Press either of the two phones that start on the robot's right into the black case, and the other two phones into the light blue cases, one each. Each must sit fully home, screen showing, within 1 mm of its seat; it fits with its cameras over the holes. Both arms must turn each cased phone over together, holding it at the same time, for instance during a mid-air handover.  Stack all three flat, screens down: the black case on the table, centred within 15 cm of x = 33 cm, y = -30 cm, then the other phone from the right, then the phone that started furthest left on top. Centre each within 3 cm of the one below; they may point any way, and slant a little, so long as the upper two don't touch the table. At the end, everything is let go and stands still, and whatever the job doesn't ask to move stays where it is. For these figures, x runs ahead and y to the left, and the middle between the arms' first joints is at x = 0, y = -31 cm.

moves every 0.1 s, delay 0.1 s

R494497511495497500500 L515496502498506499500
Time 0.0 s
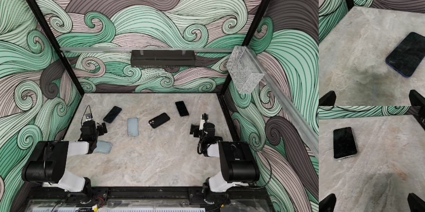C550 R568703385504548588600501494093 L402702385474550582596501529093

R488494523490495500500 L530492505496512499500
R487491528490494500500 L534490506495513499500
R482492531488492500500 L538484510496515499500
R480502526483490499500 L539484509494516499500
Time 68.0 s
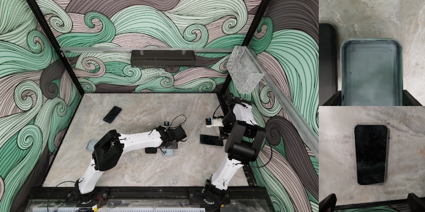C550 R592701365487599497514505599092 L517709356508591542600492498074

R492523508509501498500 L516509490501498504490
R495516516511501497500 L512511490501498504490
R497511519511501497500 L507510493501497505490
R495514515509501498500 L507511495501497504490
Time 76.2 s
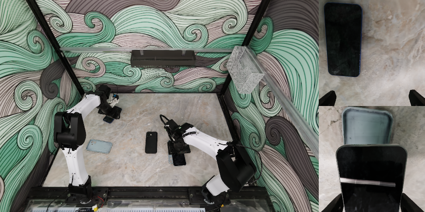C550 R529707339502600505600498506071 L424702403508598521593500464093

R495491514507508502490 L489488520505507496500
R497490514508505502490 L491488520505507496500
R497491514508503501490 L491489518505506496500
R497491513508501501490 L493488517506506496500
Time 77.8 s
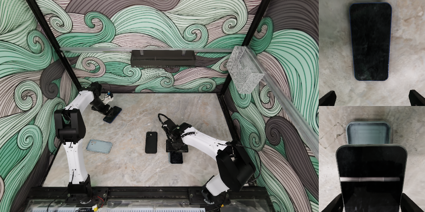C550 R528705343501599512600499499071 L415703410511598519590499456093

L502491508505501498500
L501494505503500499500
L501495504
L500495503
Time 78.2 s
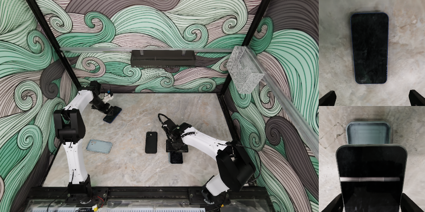C550 R528705343501599512600499499071 L416702411513597521589498455093

L500495502
L500496502
L500498500
L500498500
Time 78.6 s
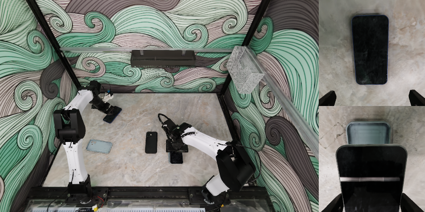C550 R528705343501599512600499499071 L415701412513597522590498455093

L500498500
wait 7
R499509510503501503490
R497517521506501505490
R497522521505501504490 L503510508502500500500
R499524517 L507523516
R499523512 L508531521503500500500
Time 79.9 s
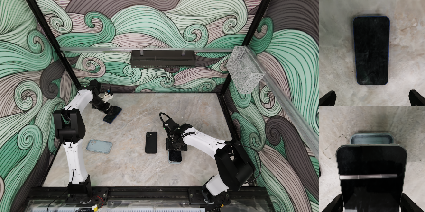C550 R526708348497599517600503498071 L415701413513596524590499456093

R500521507498499499490 L509540521
R501519503497500499490 L510544518
R502518500496500498490 L508541515
R502515499496500498490 L506533513
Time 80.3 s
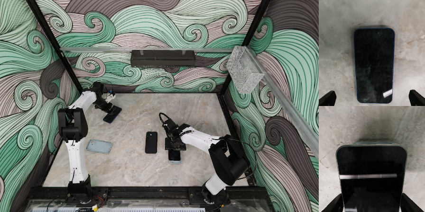C550 R526712350498599516600503498071 L418709418513596525590500456093

R503513499496500498490 L505526510
R503512499496500498490 L504525508
R502511500497500498490 L504526505497500500500
R502511500497500498490 L504528504496500500500
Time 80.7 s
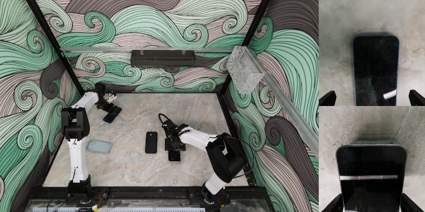C550 R526714349499599514600501498071 L418711421512595527590501457093

R502510500497500499490 L504529503495500500500
R502510501497500499490 L505529501495500500500
R502510501497500499490 L505528500495501500500
R502509501497500499490 L504526497495501500500
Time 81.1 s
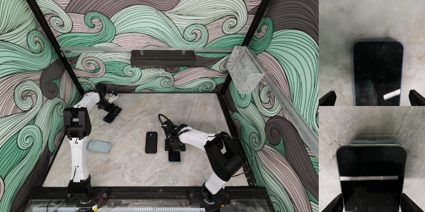C550 R526715349500599513600500498071 L419714423512596526590500457093

R501507501 L503523497496501500500
R501506501 L503521497496501500500
R501505501 L503521497496501500500
R501505501 L503521497496501500500
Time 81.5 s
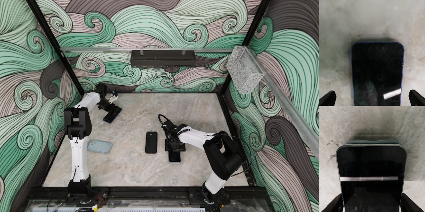C550 R526716349500599512600500498071 L419715423512596526590500457093

R501504501 L503521497496501500500
R500502501 L502518497496500500500
L502511498
L501503500
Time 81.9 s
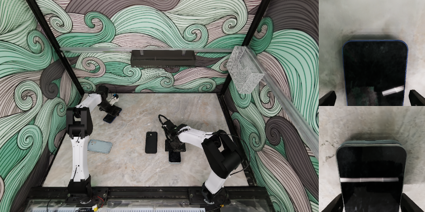C550 R527717349501599511600500498071 L419721422512597522590498456093

L500498501
L499497501
hold
hold
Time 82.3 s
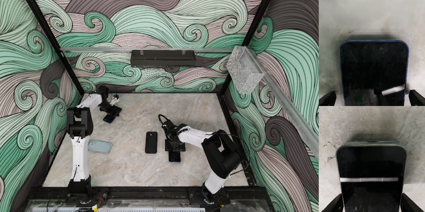C550 R527717349500599511600500498071 L420720422512597522590499457093

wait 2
L500499500500500500463
L500499500500500500463
L499499500500500500481
L499499500500500500486
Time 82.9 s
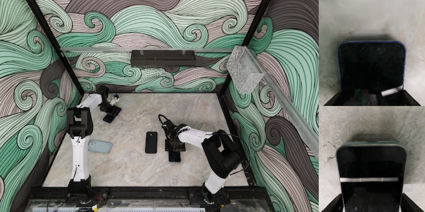C550 R527717349500599511600500498071 L420720422512597522590499457071

L500500499500500500486
L500499500500500500486
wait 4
L500484500503500500490
L500469500506500500490
L500465500507500500490
L500454496509497500490
L500446494510494500490
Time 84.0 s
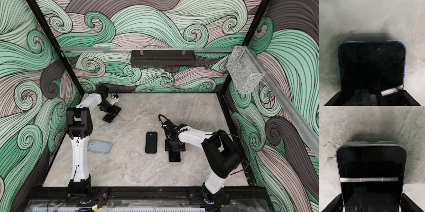C550 R527717349500599511600500498071 L419717421512596524590499457071

L500449488509488500490
L500455486509484500490
L501467480506479500490
L501476477505476500490
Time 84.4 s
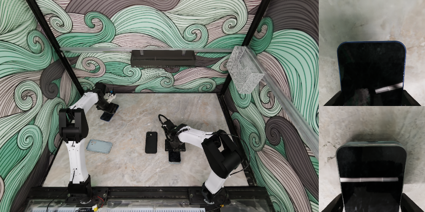C550 R527717349500599511600500498071 L419705415508595529595501469071

L500481476504473500490
L499482476504471500490
L498482477505470500490
L497482477506470501490
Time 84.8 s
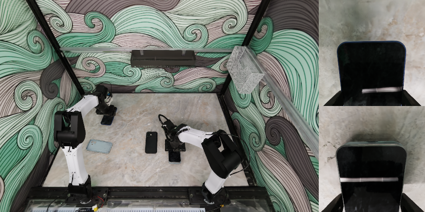C550 R527717349500599511600500498071 L420704406500596527600501494071

L496484475505470501490
L496485475505469501490
L496487474505469500490
L495489471504469500490
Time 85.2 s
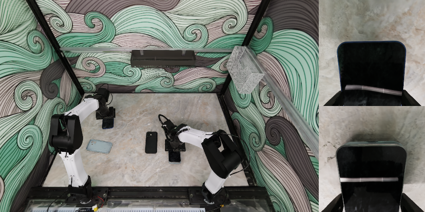C550 R527717349500599511600500498071 L420702397492596527597502522071

L495491469503469500490
L495492468502469501490
L495494466502469501490
L494496464501469501490
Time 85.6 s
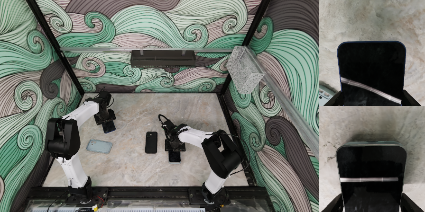C550 R527717349500599511600500498071 L420701389486596524587501549071

L493497462501469501490
L493498463501469501490
L494499462501469501490
L494500462500470502490
